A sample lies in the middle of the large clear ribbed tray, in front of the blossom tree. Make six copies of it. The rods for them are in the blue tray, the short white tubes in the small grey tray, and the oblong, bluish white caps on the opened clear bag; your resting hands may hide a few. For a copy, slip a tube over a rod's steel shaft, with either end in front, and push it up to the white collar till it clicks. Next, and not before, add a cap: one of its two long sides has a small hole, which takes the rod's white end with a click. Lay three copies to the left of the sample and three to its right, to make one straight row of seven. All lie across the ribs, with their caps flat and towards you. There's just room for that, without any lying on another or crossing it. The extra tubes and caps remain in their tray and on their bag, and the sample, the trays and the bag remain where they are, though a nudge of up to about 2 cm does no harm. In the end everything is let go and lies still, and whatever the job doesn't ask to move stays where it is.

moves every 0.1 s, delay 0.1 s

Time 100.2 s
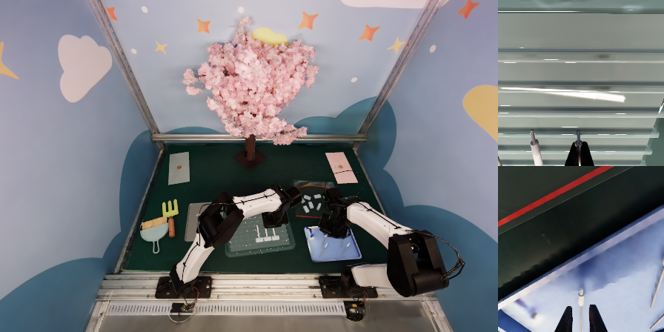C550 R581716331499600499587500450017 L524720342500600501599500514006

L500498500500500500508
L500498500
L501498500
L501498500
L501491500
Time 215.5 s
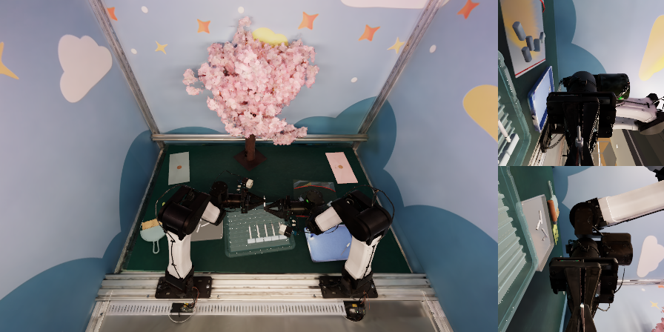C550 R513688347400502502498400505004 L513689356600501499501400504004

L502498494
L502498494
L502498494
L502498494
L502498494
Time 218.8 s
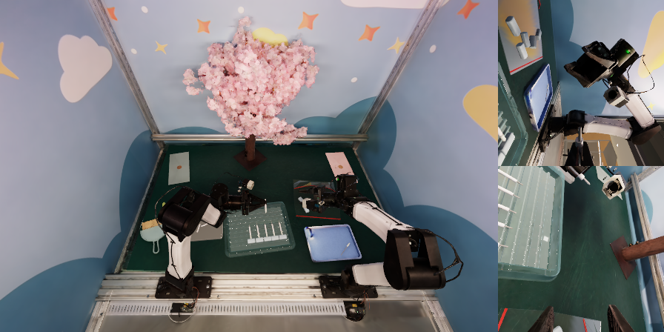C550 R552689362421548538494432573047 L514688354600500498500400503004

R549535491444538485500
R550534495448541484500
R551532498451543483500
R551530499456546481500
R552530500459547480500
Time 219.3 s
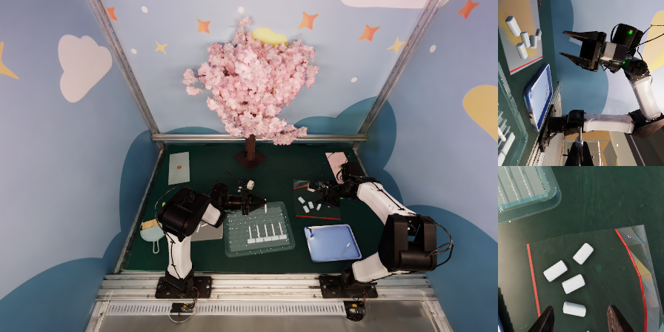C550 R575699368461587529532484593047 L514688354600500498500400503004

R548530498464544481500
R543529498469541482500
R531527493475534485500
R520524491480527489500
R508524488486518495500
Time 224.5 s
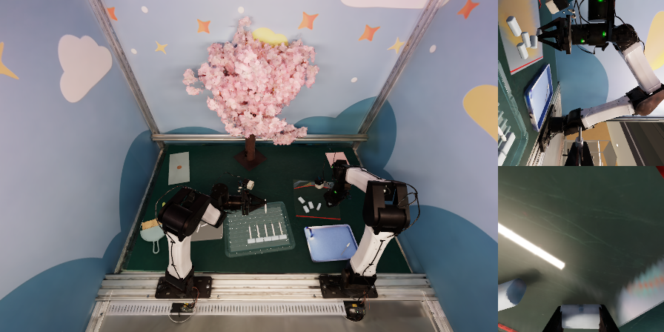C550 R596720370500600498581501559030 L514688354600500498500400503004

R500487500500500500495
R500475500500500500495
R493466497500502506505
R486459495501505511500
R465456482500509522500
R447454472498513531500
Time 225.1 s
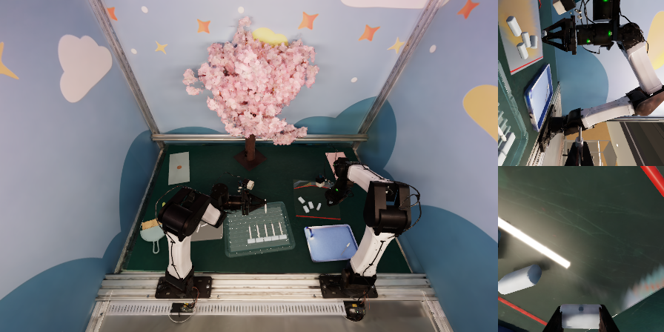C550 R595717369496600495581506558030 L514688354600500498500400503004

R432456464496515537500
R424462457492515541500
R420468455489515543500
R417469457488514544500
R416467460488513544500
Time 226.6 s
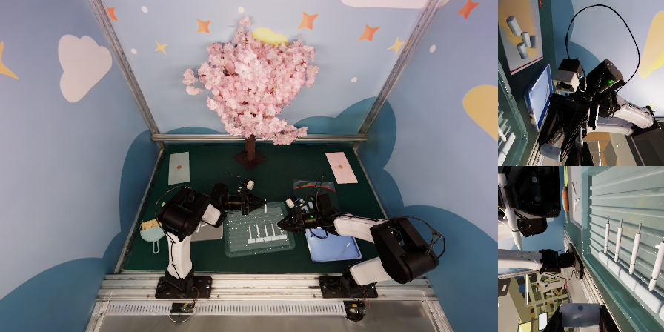C550 R526699333404529492529596500030 L514688354600500498500400503004

R458455500498499531500
R468454504501499527500
R478457507504499523500
R486461507506499518500
R492465506508499513500
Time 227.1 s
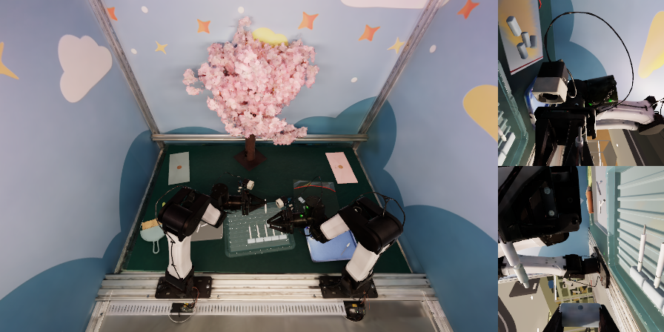C550 R516697335401511491512599490030 L514688354600500498500400503004

R495469504510499510500
R495476502509499507500
R496481501508499506500
R496484501507499505500
R496485501508499504500
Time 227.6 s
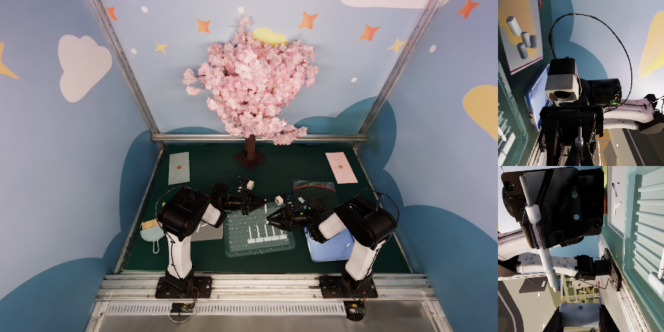C550 R515692336400503492504599490030 L514688354600500498500400503004

R497488501507499504500
R497491500505499502500
R498494499503500502500
R499497499
R500498500
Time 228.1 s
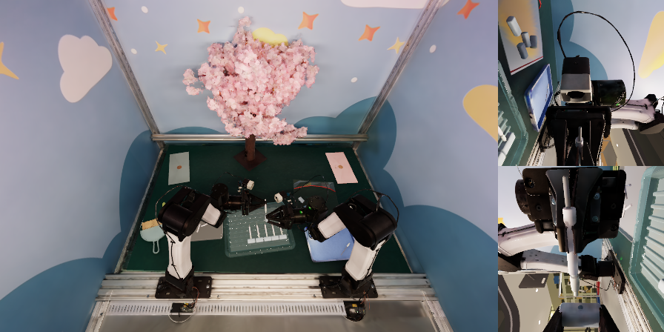C550 R514689336400500491500600496030 L514688354600500498500400503004

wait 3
R500500503
R500499505
R499499507
R499499506
R499501505
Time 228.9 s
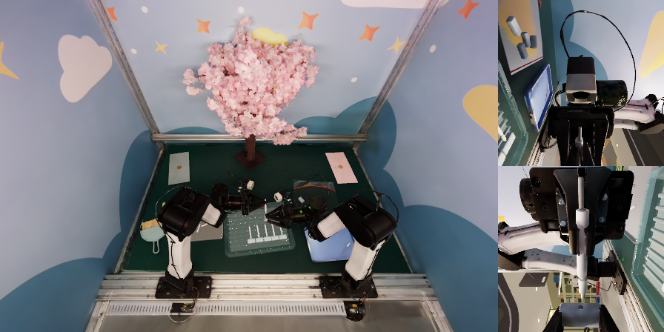C550 R513688337400499491499600498031 L514688354600500498500400503004

R500503503
R500503503
R500503503
R500503503
R500503502
R500503502
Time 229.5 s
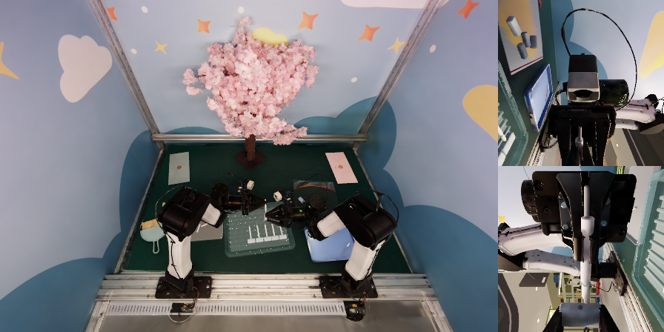C550 R513687338400499491499600498031 L514688354600500498500400503004

R500502501
R501502501
hold
hold
R501502502
R502502503
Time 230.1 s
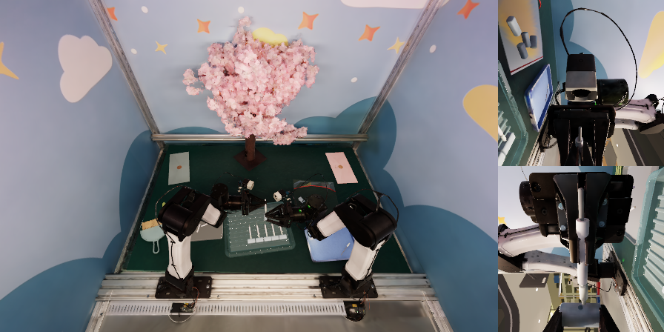C550 R513688338400500491500600497031 L514688354600500498500400503004

R502501503
hold
hold
hold
hold
R500499502501501500500
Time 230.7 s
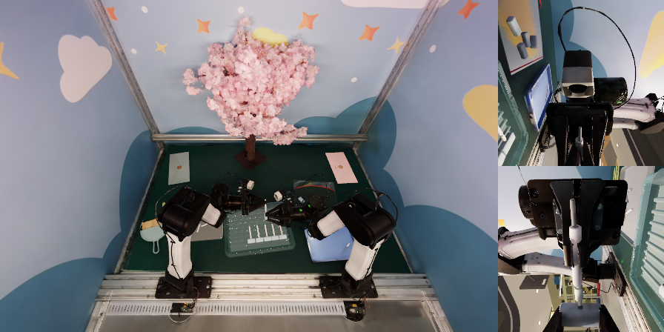C550 R513688339400500492500600496031 L514688354600500498500400503004

R500499505501503500500
R500499508501505500500
R500499511501507500500
R499499512501508500500
R499499511501507500500
R500499510501506500500
R500499508501505500500
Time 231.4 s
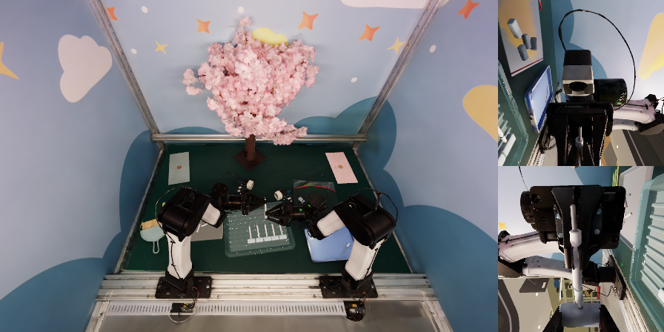C550 R513688340400500494500600496031 L514688354600500499500400503004

R500499508501505500500
R500499508501505500500
R500499508501505500500
R500499507501504500500
R500499506501504500500 L501500498
R500499505501503500500 L500500498
R500499503 L500500498
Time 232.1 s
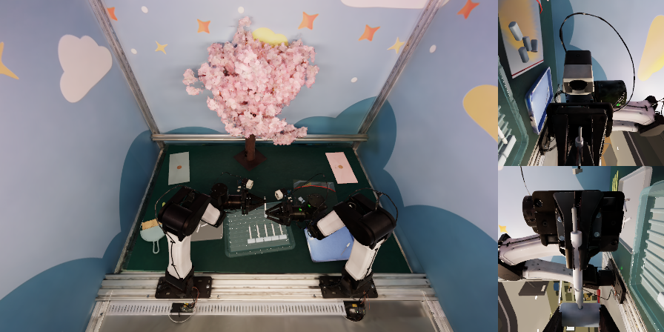C550 R513688341400500498500600496031 L514688355600500500500400503004

hold
hold
hold
hold
R502499500500500500516
R503499500500500500516
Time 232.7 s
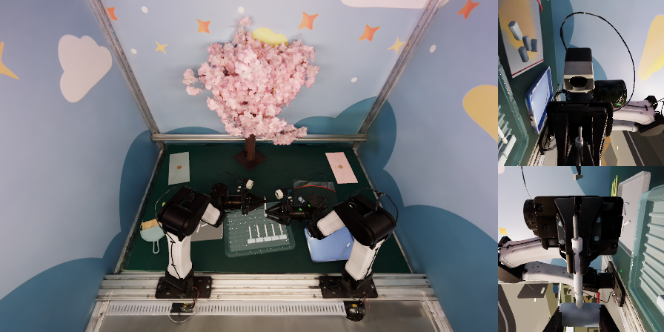C550 R513688342400500499500600497033 L514688355600500500500400503004

R513499499500499500511
R521498494501497501500
R536498490501495501500 L499500504
R545499484501493501500 L497500505
R543499480498491495500 L493502504500498506500
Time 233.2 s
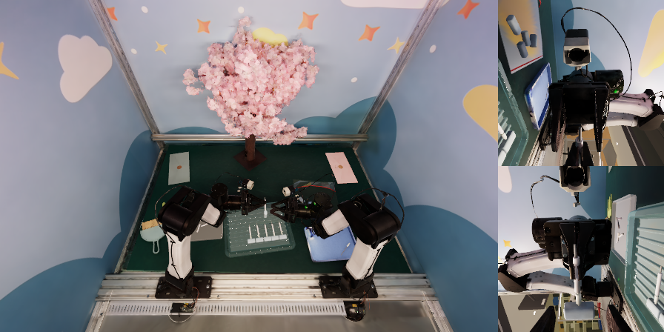C550 R522689348400501508501600495045 L514688354600500497500400503004

R536498475496489490500 L490504501499498512500
R538504469490489480500 L484507495499498523500
R528512469487489483500 L486504495500499519500
R542526466476492474500 L483513491497499526500
R558529458470496467500 L478528486493498534500
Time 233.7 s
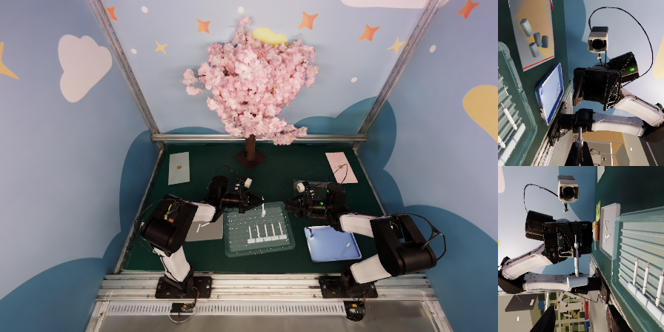C550 R535687349401514510514599498045 L511686353599514498514401499004

R572523450469499461500 L473533480491497541500
R583519443468502455500 L469532475492497545500
R591517435465504450500 L467533471493497547500
R595518427463506447500 L466534468492498548500
R594519423462508447500 L465534466492498548500
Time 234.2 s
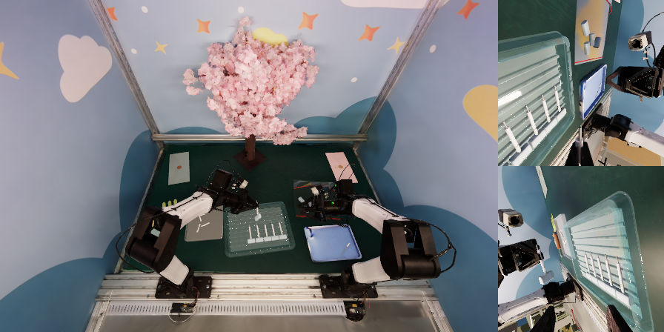C550 R554696348414549515545586476045 L505692351584554502554416505004

R586520424464510451500 L463531469493497548500
R571522431468511457500 L462527472495496547500
R559525445475513463500 L461525475496495547500
R557526457481516464500 L461526477497494547500
R551528465486518468500 L463527481497493544500
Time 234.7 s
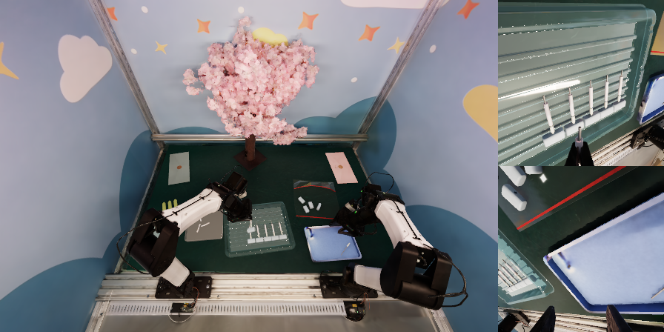C550 R587702330463593506577535446045 L499700342546589500589454507004

R544527471489518472500 L464527483497492541500
R532525481493515478500 L468521488498492534500
R523523489496513483500 L473514493499493528500
R511523495498509491500 L479513496499494520500
R502525498499506497500 L482516496499496514500
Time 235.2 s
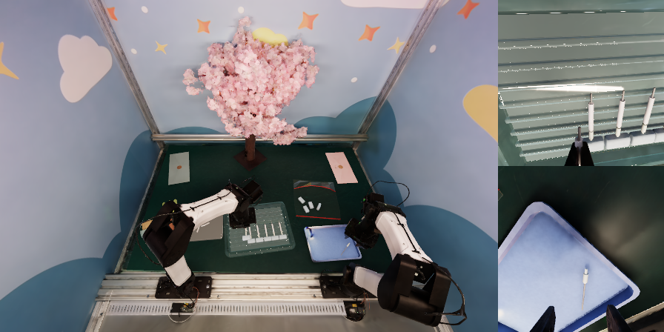C550 R602709321496600500573503432045 L494709338512599500599488511004

R497521499500504501500 L484515495499497510500
R494518499499503503500 L486514494499498508500
R492513499499502504500 L486511492498498507500
R491510499499502505500 L487509492498498507500
R490508497498502505500 L487507492498498507500
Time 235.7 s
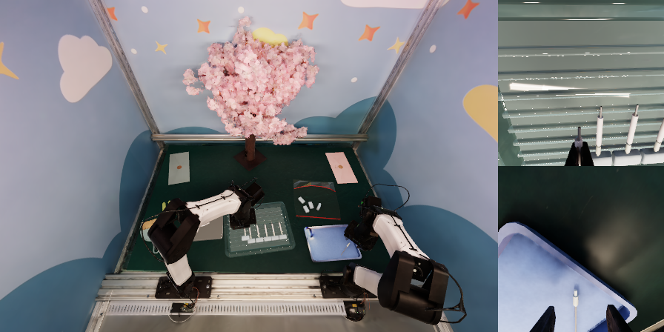C550 R605714321503600501570498429045 L493712339506600501599494513004

R489508496498501505500 L487506492498498507500
R489508495498501506500 L487506491497499507500
R489508495497501506500 L486506491497499507500
R489506495498501506500 L487505491497499507500
R491503498499501504500 L489504492497499505500
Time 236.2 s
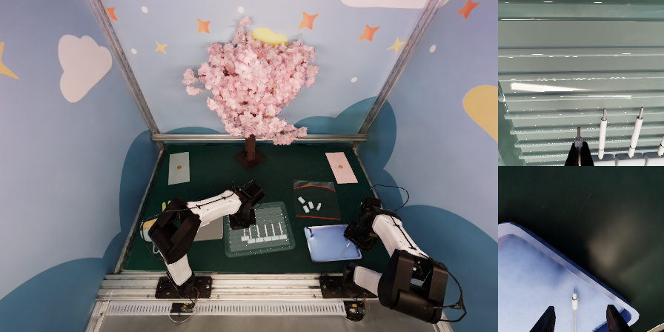C550 R605716320502600500570498428045 L492713338504600501599496514004

R494501499500500503500 L494502495498499503500
R497500500 L497500497
hold
hold
hold
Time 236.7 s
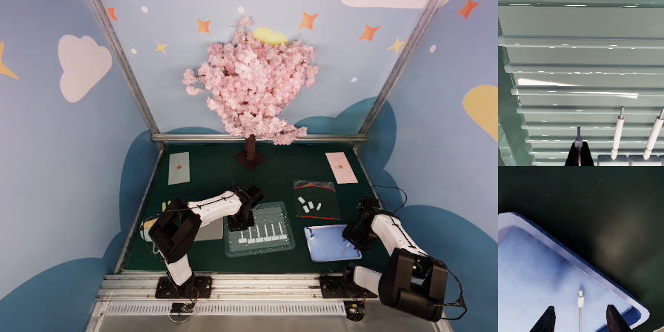C550 R603717320499600499569500428045 L489714336500600499599500515004

hold
R500500499500500500471 L502502501
R500500499500500500471 L504505501
R500500499500500500484 L504508501
L504510501
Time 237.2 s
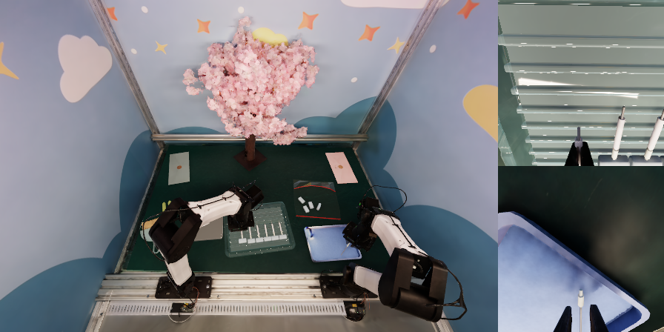C550 R603717320499600499569500428018 L489714336500600499599500515004

L503509503
L503509503
L504509503
L504507503
L504504504
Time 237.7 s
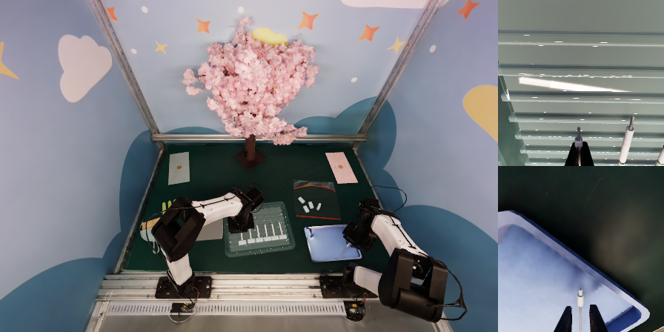C550 R603717320499600499569500428017 L489718336499600498599501515004

L504501504
L504501504
L504501503
L503501503
L503501502
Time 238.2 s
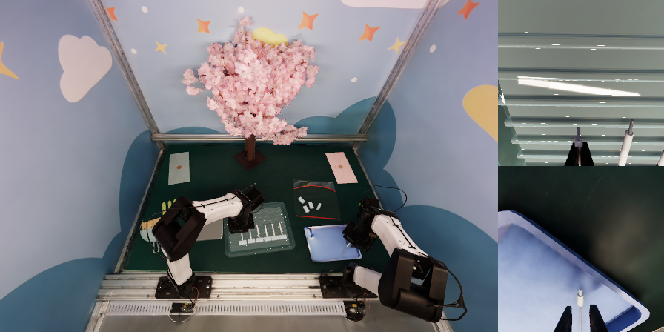C550 R603717320499600499569500428017 L489719336500600498599501515004

L502501501
hold
hold
hold
hold
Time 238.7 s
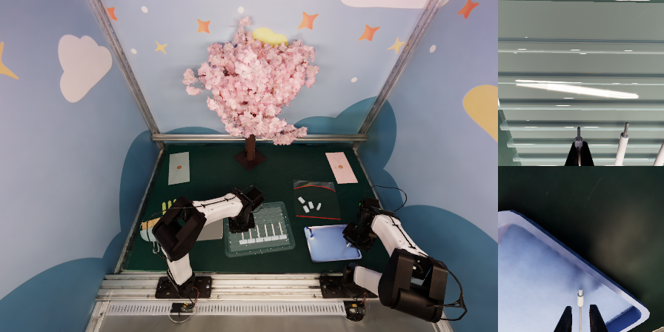C550 R603717320499600499569500428017 L490719337501600499599500515004

L500500500500500500513
L500500500500500500513
L500500500500500500508
hold
hold
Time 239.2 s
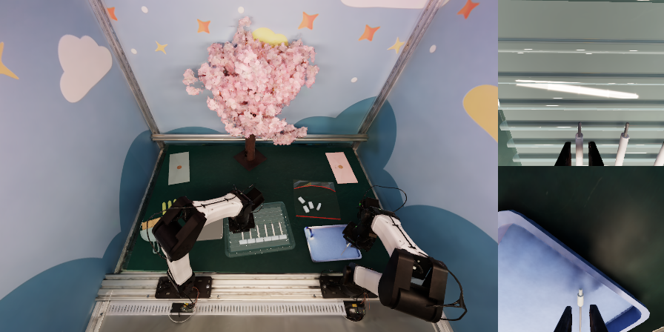C550 R603717320499600499569500428017 L490719337501600499599500515016

hold
L500492500
L500485500
L500472500
L501460501
L499456503502507499500
L494457502502513498500
L477464503501525499500
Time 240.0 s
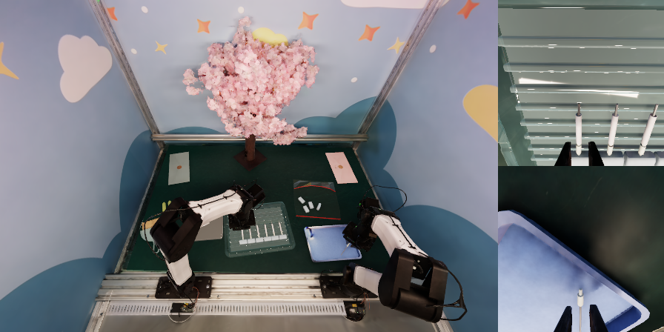C550 R603717320499600499569500428017 L490712337500600499599500513016

L462468506500534500500
L450475510500541500500
L446482510500545500500
L445492506500549500500
L446498505500551500500
